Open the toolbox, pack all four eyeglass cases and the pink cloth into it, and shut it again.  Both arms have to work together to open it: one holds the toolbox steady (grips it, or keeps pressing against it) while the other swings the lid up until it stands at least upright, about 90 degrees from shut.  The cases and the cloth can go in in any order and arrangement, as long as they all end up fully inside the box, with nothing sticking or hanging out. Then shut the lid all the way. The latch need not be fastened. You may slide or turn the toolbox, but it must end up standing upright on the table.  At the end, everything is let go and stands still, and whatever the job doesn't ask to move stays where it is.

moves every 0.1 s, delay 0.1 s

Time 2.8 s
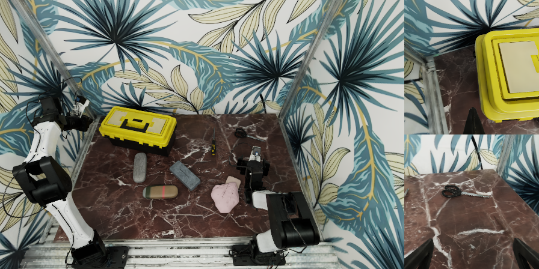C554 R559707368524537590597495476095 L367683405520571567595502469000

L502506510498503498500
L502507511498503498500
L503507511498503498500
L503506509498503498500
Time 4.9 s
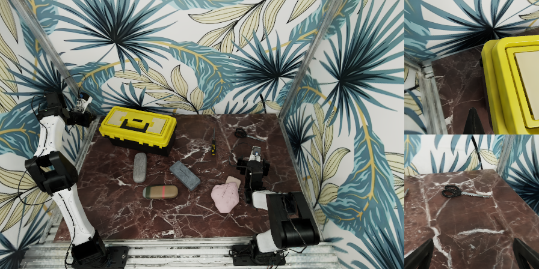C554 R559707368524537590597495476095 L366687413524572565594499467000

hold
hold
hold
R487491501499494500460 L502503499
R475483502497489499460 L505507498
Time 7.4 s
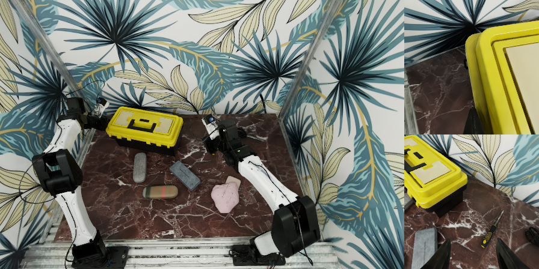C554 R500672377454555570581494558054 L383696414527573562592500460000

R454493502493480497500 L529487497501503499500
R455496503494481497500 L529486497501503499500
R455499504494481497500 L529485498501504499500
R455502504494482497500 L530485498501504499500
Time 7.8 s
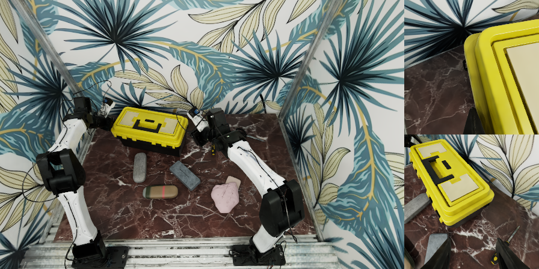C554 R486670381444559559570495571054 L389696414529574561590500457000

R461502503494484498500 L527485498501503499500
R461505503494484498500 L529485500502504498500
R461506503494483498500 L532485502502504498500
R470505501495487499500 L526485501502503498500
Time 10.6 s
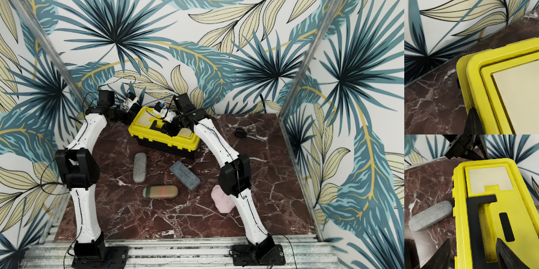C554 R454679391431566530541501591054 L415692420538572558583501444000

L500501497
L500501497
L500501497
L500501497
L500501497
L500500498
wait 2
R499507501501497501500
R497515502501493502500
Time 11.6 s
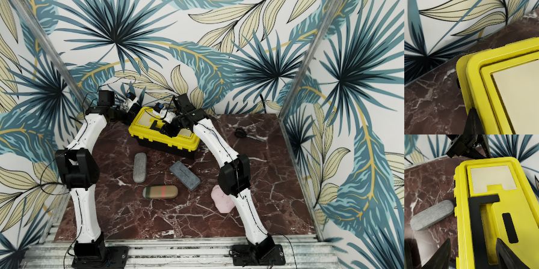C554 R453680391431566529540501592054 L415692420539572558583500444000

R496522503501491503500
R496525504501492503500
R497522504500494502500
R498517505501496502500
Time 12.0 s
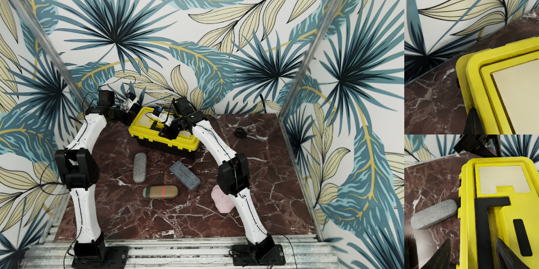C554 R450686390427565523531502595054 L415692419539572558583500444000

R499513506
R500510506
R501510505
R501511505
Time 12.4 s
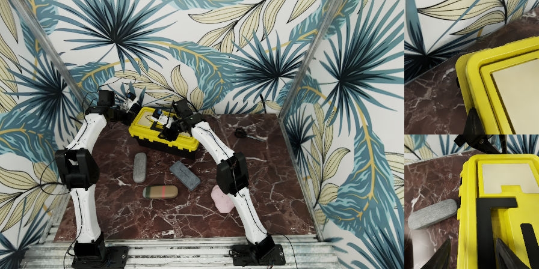C554 R449688390426563522529501596054 L415692419539572557583500444000

R501514504
R500515504 L499500502
R501514504 L499499502
R502511503
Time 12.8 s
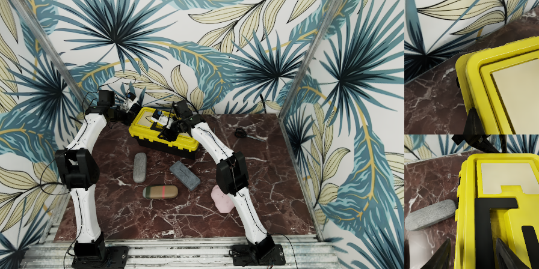C554 R449690391425563523529500596054 L415692419539572557583500444000

R503508503
R504508502
R504507502
R504508502
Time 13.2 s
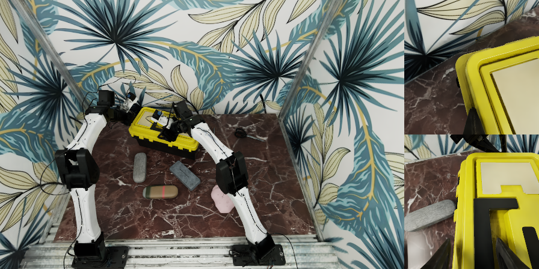C554 R448690392425562523529500596054 L415692419539572557583499444000

R504507501
R504507499
R504507499497501498500
R504507498497501498500
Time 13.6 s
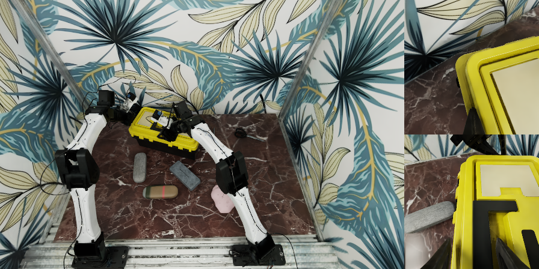C554 R448690392424561523529499596054 L415692419539572557583499444000

R505507498497501497500
R504507498497501497500
R504506498497501498500
R504506499498501498500
R504506499498501498500
R504506499498501498500
R504506499498501498500
R503505498498501498500
R503505498
R503505498
R503505498
R503505498
R503505498
R502505498
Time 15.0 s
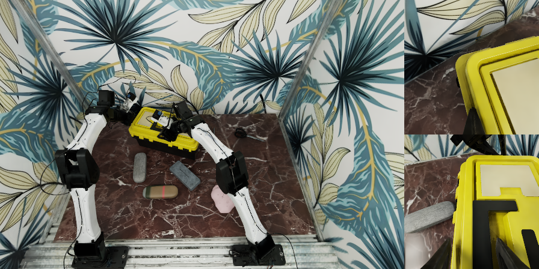C554 R448690392424561523529499596054 L415692419539572557583499444000

R502505499
R501505499
R501504499
R501504499
R501504499
R501504499
R501504499
R501504499
R501504499
R501504499498500499491 L493501499498499496500
R501504499498500499491 L486501497495498491500
R500504498498500499482 L480502494493497485500
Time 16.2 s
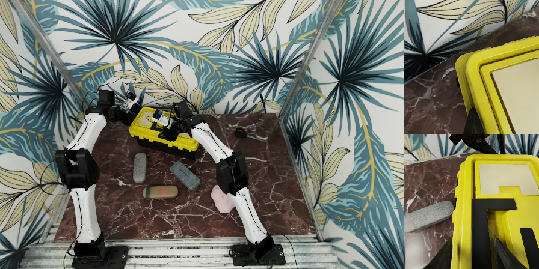C554 R449690392424561523529500596046 L415692419540573556583498444000

R498504497498499499482 L477504493491497480500
R497504496498499499482 L475506492490496477500
R496504498499499499485 L478508492489496475500
R497502499499503500491 L485509490489497473500
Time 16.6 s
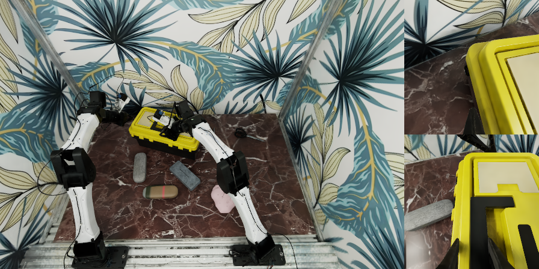C554 R450690392425562523529500596034 L407694416549570552584478450000

R497499500500506500491 L489507490490497472500
R498499502500511500491 L492506491490497472500
R499499505500516500490 L493509490490497471500
R499499509500520500490 L494514490489497471500
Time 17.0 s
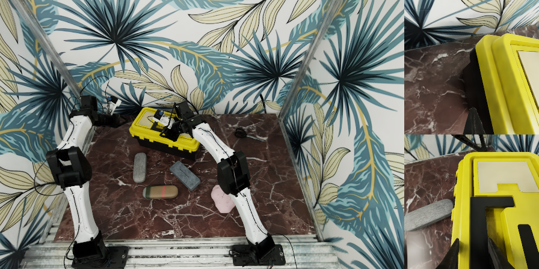C554 R450690391426562526533500594034 L403696414563561548578454457000

R500499512500523500490 L495517490488497471500
R501499516500526501490 L496515492489497471500
R504499519501528501490 L497513493490496471500
R505499520501528501490 L499512494491496471500
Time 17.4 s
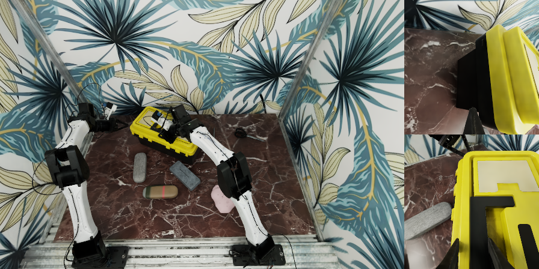C554 R448690391431563536547501588034 L402702411575550543565431469000

R506499521501527501490 L500511495491496471500
R507499521501525501490 L501509497492496472500
R508499520502524501490 L501508498493496473500
R508499517502519501490 L501506499494497475500
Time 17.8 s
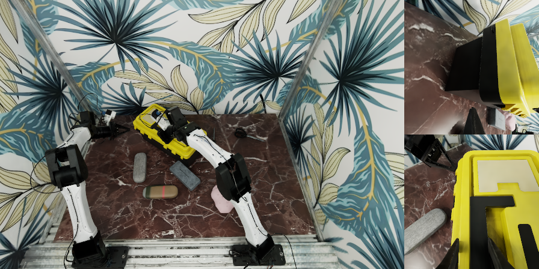C554 R448690393439564547562501579033 L404708409583536543547413482000

R506499514502514501490 L500503500495497477500
R505499512502510501490 L500499501497498480500
R504499510502508501490 L500499501498498483500
R503499510502507501490 L501499501499499485500
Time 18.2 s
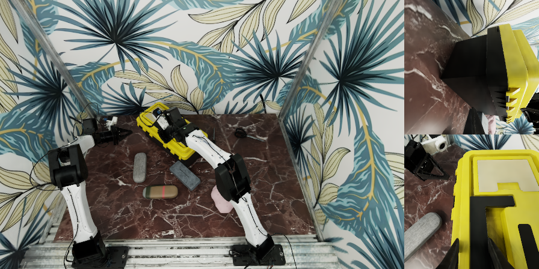C554 R449690394442564551566501575033 L406710409586523545530405492000

R503499510502507501490 L501499501499499486500
R503499509502507501490 L502500500499500487500
R503499509502507501490 L502501500499500488500
R503499509502507501490 L503500499500500490500
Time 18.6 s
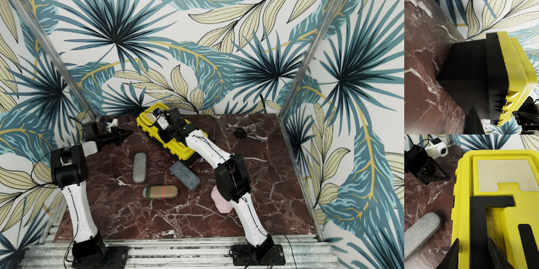C554 R449690394442564551567501575033 L406712410587514547518402497000

R503499509502506501490 L505499499500500491500
R502499508502505501490 L506499498500500492500
R501499507503503501490 L506500498500500492500
R500499506503502501490 L505501498500500492500
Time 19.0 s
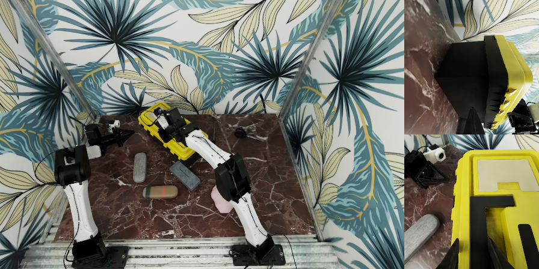C554 R450690395445564553570501571033 L408712411588508548510400499000

R500499505 L505502498499500493500
R499499504 L505502498499500493500
R499499504 L505501498499499493500
R499499504 L502501498500499495500
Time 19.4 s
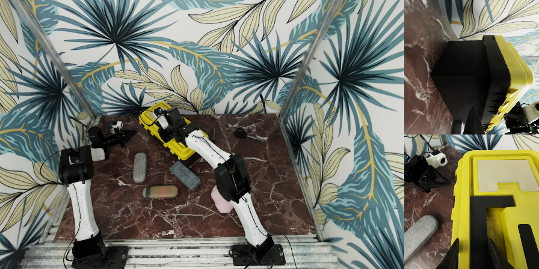C554 R450690396445564554571501571033 L411713411588503547502400502000

R499499504 L499500498501499497500
R499499504 L497499498
R499499504 L496499498503498500500
R499499504 L496501498
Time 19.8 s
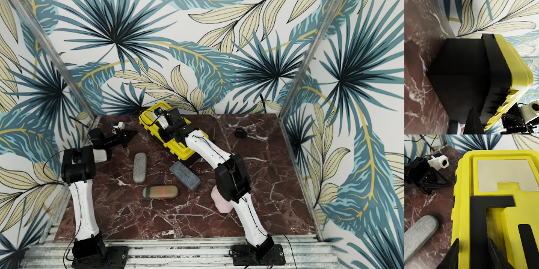C554 R450690396445564554571501571033 L412713411589501546499400503000

R499499504 L496502498
R499499504 L496502498
R499499504 L497502499
R499499504 L498502500
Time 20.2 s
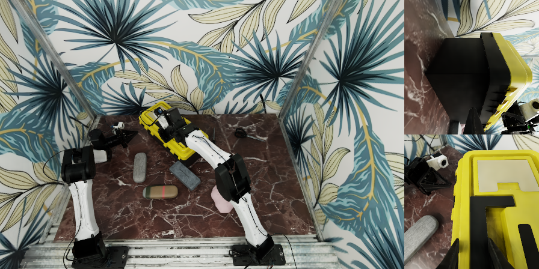C554 R450690396445564554571501571033 L412713410588500547500400501000

R499499504 L499502500
R499499504 L499502500
R499499504
R499499504
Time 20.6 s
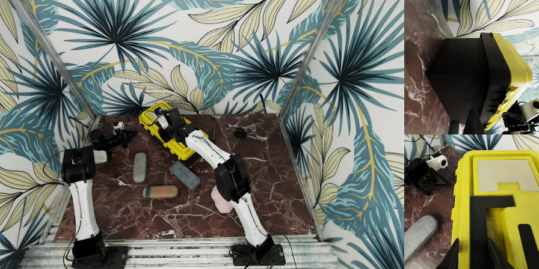C554 R450690396445564554571501571033 L412713410588500547500400501000

R499499504
R499499504
R498499503 L508500504
R497499501 L517500507
R497500500501500500490 L524500510
R496500499 L529499512500501500500
R495500498 L528497513
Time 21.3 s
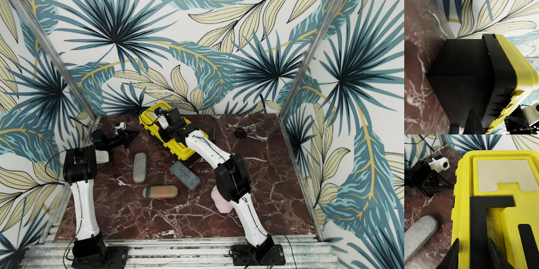C554 R450690396445564554571501570033 L417714411588501548499400502000

R495500497 L523495514
R496500497 L517495514
R495500496500500500490 L514495513
R494497495502500498490 L509496510
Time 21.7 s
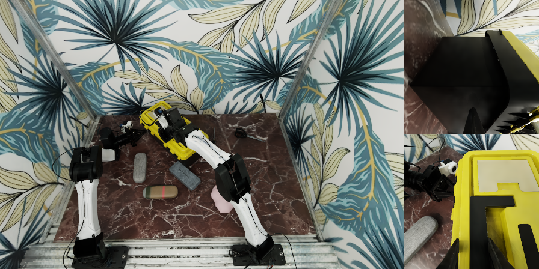C554 R450690396446564555572501570033 L423714414588501547499400502000

R493494495504499495490 L507496507
R492491493509499491490 L505495505
R491488492514498486490 L504495505
R491485492518497482490 L505494504
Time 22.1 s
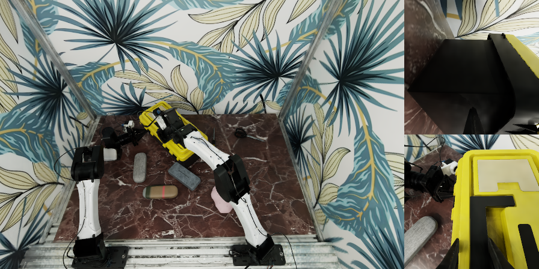C554 R449690394450564558573496568033 L424715415588501548499400503000

R493482492522497479490 L506494504
R496481494524497477490 L506494503
R497480495525496476490 L507494503
R498480496526495476490 L507494503
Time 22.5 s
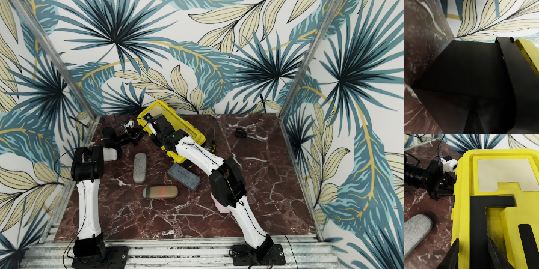C554 R445690390462562568572474565033 L424715415588501548499400503000

R498480496526494475490 L508494503
R497479496526494475490 L509494503
R497477498526495475490 L509494503
R497474499527495476490 L508493502
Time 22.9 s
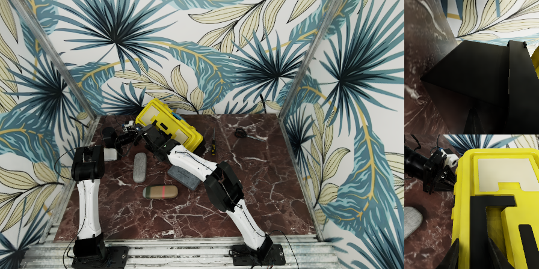C554 R443692386473556578561448559033 L425715415588501548499400504000

R495470501527495477490 L507493502
R493466502528495478490 L506493502
R490463502529495480490 L506491502503501501500
R489463502530495480490 L506490502504501501500
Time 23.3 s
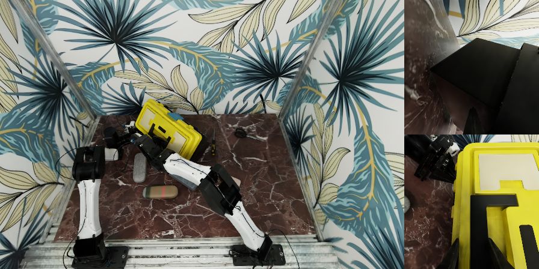C554 R445695384484548586546426549033 L426716415588502548499400505000

R487463501530495480490 L506490502504501501500
R486462501530495481490 L506489501505501501500
R485462500530494481490 L506488501505501501500
R485463500529494480490 L507488501505501501500
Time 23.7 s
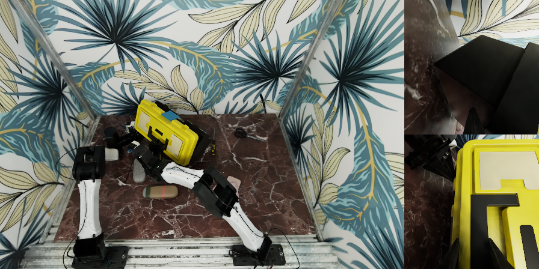C554 R444697383491532594529410533033 L427716415588502548499400507000

R484462499529494480490 L508487500506501501500
R485463498528494480490 L508487500506502501500
R486462497526494482490 L509486499506502501500
R486459498522494486490 L508484500507502501500
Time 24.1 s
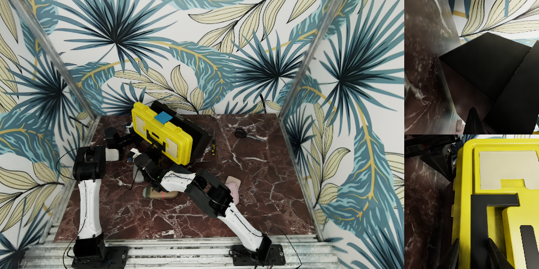C554 R443700382493516599510402516033 L427717415587503548499400508000

R486459498521494487490 L508483500507502501500
R487461497520494487490 L508483500508502501500
R488463497519494488490 L509483499507502501500
R488464497518494488490 L509483499507502501500
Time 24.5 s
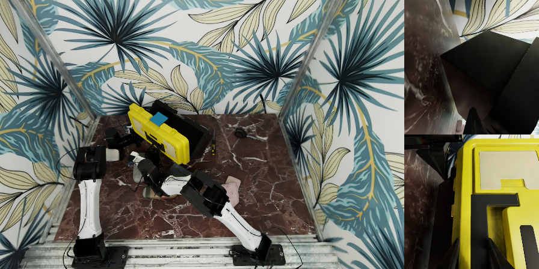C554 R443699382494505600501400505033 L428718415587503549499400508000

R488464497516494489490 L508483499507502501500
R488464497514494491490 L507482500507502501500
R488464497512494493490 L507481500507502501500
R488464497510494494490 L506482500507502501500
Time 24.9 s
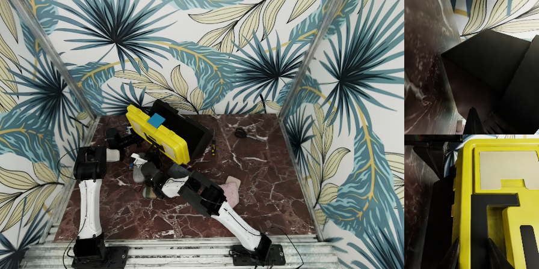C554 R443699382494499600495400499033 L428718415587503549499400508000

R488465497509494494490 L506481500507502501500
R488465498509494495490 L505482501507501501500
R488466498508495496490 L504483501507501501500
R489469498508495497490 L503484501506501501500
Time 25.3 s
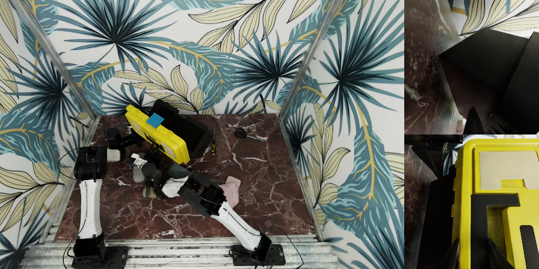C554 R443698382494498600492400497033 L430717415588502548499400506000

R489471498507495498490 L501486501504501501500
R489473498506495500490 L499487501503500501500
R490477498505496501490 L499489501
R492482498503496502490 L499494501
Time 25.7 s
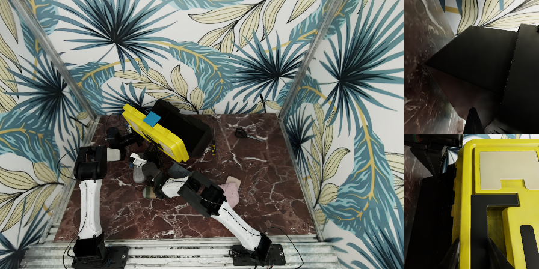C554 R442694382492494599488401493033 L430713415588501548500400501000

R494487498502497502490
R495491497501497502490 L500507500
R496493497500497502490 L500509499497500499500
R496494498500498502490 L500508500497500499500
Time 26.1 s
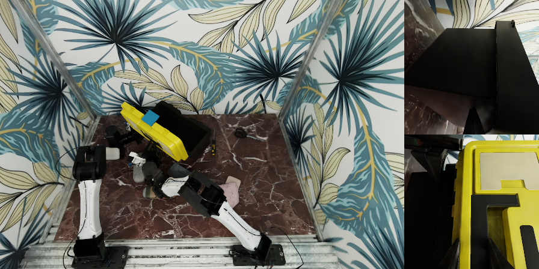C554 R441693382491493599488401492033 L430711415588500548501400499000

R497494497500498503490 L500508500
R497495497501498503490 L500508500
R498496497501499503490 L500508500
R498496497501499503490 L500508500
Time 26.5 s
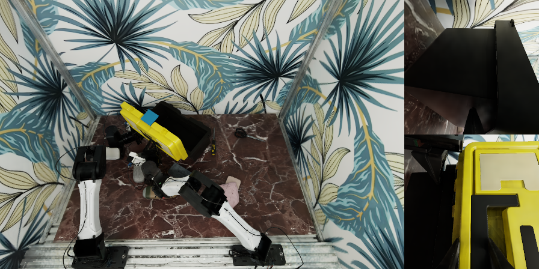C554 R441692382490493599487401492033 L430711415588500547500400500000

R498496498501499503490 L500508500
R498496498501499503490 L500507500
R498496498501499503490 L500507500
R498496498 L500506500
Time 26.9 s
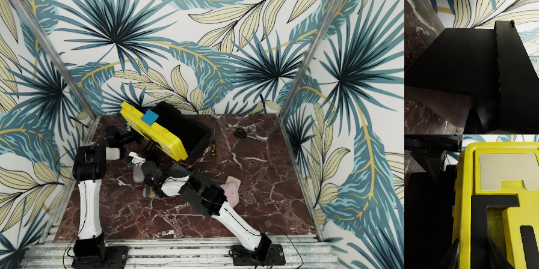C554 R441692382490493599488401492033 L430712415588500547500400501000

R499496498 L500505500
R499497498 L500503500
R499497498
R499497498
